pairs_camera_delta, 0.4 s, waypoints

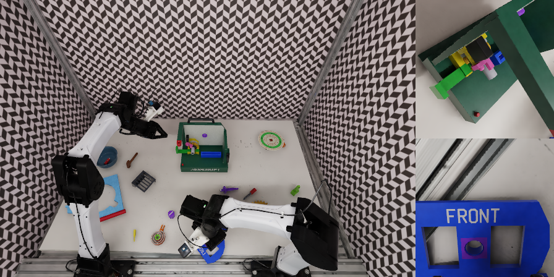R -6 354 751, -13 67 73, -65 -61 45, 54. L -185 -14 872, 70 30 65, 66 8 -74, 20. Camera 870, 0 -64 -77

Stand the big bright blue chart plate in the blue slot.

R: position x=+3 y=+25 z=+22 rotation rx=-1.3 ry=+1.8 rz=+0.0 grip=+1 | L: position x=+0 y=+0 z=+0 grip=-1
